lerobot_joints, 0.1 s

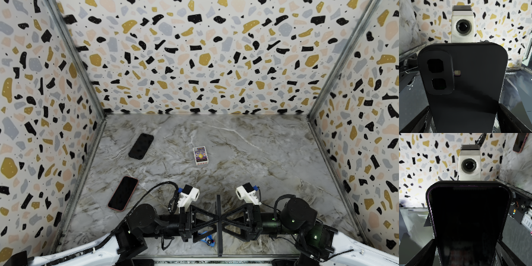R joints 59 39 22 15 -31 89, 72 -18 268, 2 100 -3, 1 -3 -100, 71. L joints -59 43 15 33 30 -93, 71 14 264, 1 -100 8, -1 8 100, 74. Camera -138 62 889, 65 -1 -76, 0 -100 1
{"right_j1.pos": 58.7, "right_j2.pos": 38.8, "right_j3.pos": 21.8, "right_j4.pos": 15.1, "right_j5.pos": -31.1, "right_j6.pos": 89.3, "right_grip.pos": 76, "left_j1.pos": -58.7, "left_j2.pos": 43.1, "left_j3.pos": 15.0, "left_j4.pos": 33.1, "left_j5.pos": 30.3, "left_j6.pos": -92.8, "left_grip.pos": 80}

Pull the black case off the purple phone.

{"right_j1.pos": 58.5, "right_j2.pos": 38.7, "right_j3.pos": 21.6, "right_j4.pos": 15.0, "right_j5.pos": -31.3, "right_j6.pos": 89.3, "right_grip.pos": 88, "left_j1.pos": -58.8, "left_j2.pos": 43.4, "left_j3.pos": 15.2, "left_j4.pos": 32.0, "left_j5.pos": 30.7, "left_j6.pos": -93.3, "left_grip.pos": 64}
